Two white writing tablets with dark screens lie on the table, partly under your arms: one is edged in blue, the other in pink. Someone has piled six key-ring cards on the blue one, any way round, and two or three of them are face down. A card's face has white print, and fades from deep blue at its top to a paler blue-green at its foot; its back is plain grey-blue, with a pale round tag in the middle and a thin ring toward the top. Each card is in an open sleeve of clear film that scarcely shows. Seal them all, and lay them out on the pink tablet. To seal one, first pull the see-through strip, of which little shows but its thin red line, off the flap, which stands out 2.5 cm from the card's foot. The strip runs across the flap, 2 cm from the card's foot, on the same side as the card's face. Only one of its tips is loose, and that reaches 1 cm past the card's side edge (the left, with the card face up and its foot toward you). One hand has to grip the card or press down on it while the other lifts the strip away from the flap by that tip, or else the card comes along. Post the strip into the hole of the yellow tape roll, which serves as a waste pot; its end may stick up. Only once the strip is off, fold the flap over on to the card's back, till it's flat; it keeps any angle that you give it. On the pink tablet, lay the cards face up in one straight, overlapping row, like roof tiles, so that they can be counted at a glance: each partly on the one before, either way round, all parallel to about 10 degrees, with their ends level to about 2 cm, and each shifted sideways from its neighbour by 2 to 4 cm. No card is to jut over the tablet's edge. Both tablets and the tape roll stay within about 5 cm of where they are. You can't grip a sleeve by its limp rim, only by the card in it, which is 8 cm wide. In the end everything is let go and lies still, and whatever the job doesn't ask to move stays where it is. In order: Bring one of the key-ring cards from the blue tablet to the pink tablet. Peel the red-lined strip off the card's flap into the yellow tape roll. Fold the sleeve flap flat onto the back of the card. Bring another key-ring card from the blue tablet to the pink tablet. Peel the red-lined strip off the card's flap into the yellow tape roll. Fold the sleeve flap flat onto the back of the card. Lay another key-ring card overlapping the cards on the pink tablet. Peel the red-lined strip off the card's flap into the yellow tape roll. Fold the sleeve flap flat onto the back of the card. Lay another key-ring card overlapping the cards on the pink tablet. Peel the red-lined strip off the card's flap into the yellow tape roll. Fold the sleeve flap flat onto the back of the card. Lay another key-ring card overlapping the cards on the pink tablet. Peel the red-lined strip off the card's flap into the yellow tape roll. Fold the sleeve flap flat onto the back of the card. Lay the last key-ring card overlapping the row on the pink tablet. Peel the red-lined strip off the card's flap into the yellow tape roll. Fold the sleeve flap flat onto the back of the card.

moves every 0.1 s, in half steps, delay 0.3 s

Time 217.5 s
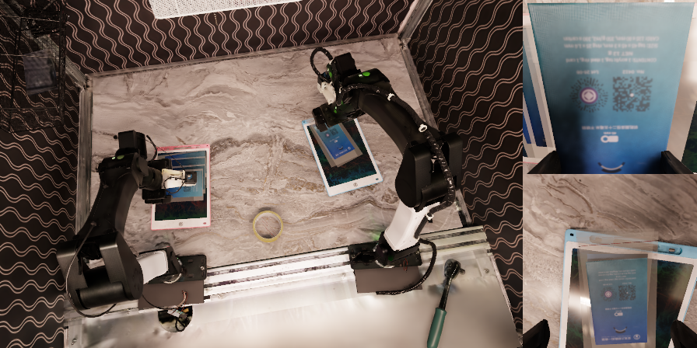C572 R544710361493598517592499540092 L424719314514598513505512401075

R538558427456500483500
R536550431458500485500
R529534436466500486500
R521516445473500490500
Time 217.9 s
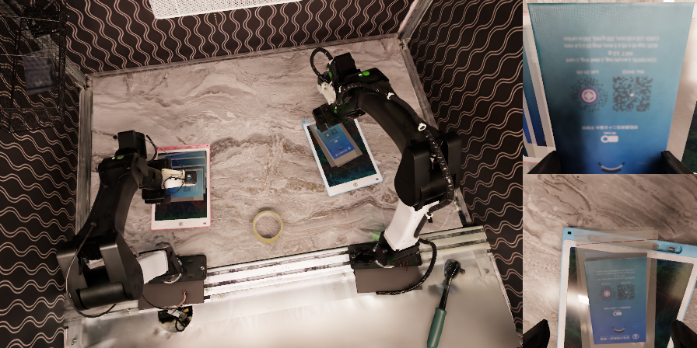C572 R545712361494599515591499540092 L424719315514598513505512401075

R514508454481500493500
R510506463485500495500
R506504473488500496500
R503500484494500499500
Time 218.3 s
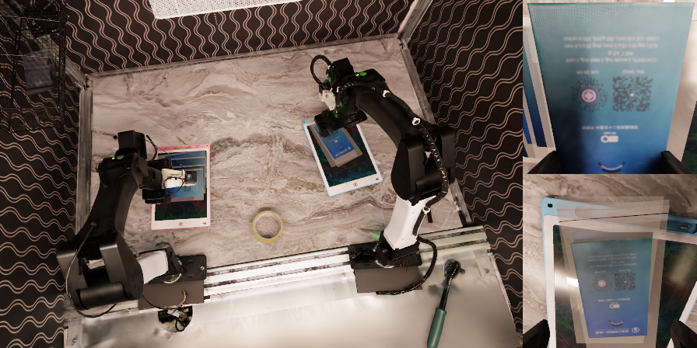C572 R548717356499600505592499540092 L424719315515598513506512401075

R499498492
R498498498
hold
R497496504
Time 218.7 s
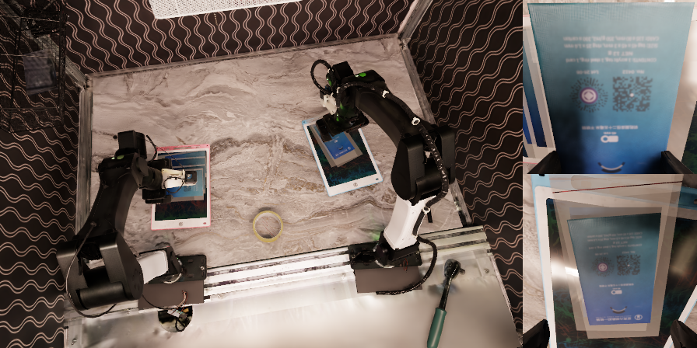C572 R549717352501600499592500540092 L424719315515598513506512401075

R499496504
R499496504
R499496504
R497496504
R499496504
R499496504
R499496504
R500516510502494500500 L500514500497500504490
R499530516502490500500 L500524500497500508490
R501540518500488500500 L498532500496500512490
R503546517498488500500 L495532503498500514490
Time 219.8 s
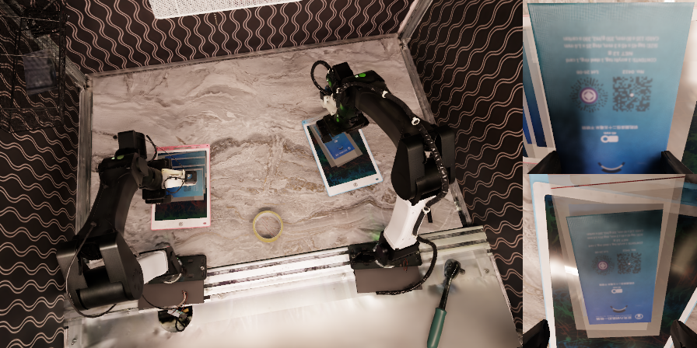C572 R549718352501600498592500540092 L424719315515598513506512401075

R506548513496490497500 L495526507498500514490
R507546507494494497500 L494524509500500512490
R505542505496496497500 L494522511500502510490
R506540503 L495524507501502508490
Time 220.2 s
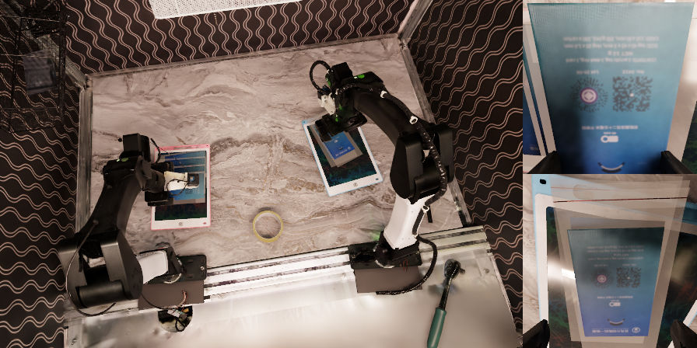C572 R549720355500600501589499545092 L425722313513599511507510401075

R506542501 L495524507499502506490
R506542501 L497524508501502506490
R506542501 L496522510
R506536501494500499500 L497518508
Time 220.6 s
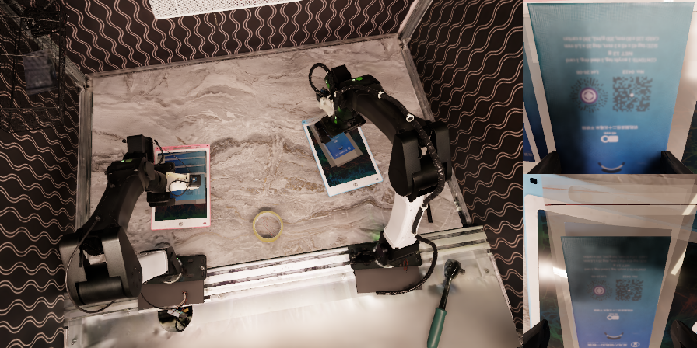C572 R549723355500600501588499547092 L424725313510599511507511401075

R506530501 L496512510
R504524499494500499500 L497508508
R504522499494500497500 L497508506
R505522497494500497500 L497508506
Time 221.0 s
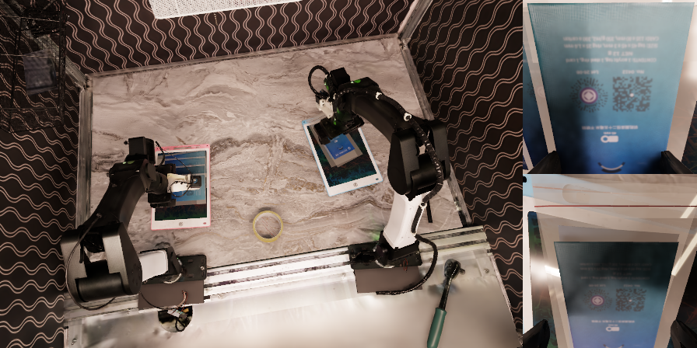C572 R549726356500600501588499547092 L424727313510599512507511401075

R505520497 L497508506
R504510499 L497506504
L499504504
hold
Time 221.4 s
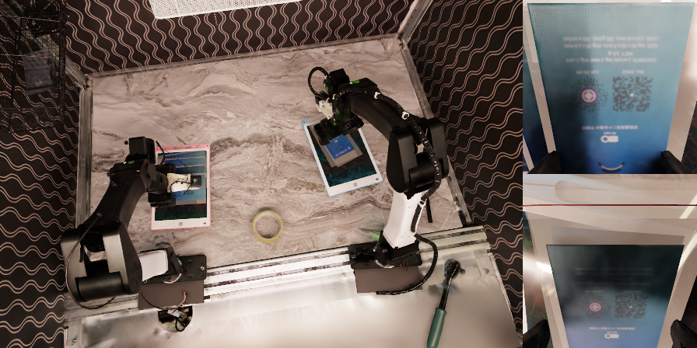C572 R549728355501600500588500547092 L424727314509599512506511401075

hold
hold
hold
hold
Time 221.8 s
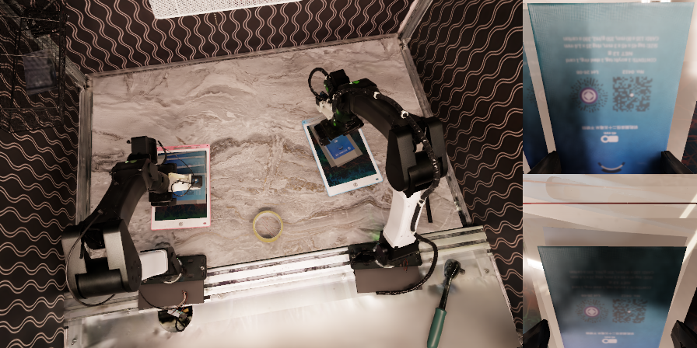C572 R550729355501600499588500547092 L424728314508599512505511401075

R500502500
R500504500
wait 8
L500498500498500500507
R500498500
R500498500500500500495 L500498500500500500514
R500498500500500500495 L500498500500500500505
R500498500500500500494
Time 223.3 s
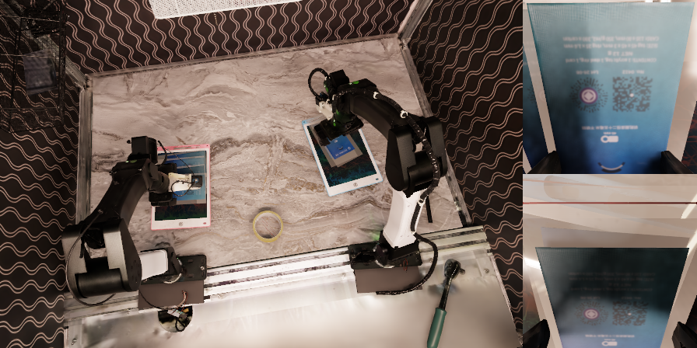C572 R550729355501600499588500547092 L424728314508599511506511401075

R500498500500500500494
R500498500500500500494
R500498500500500500494
R500498500500500500494
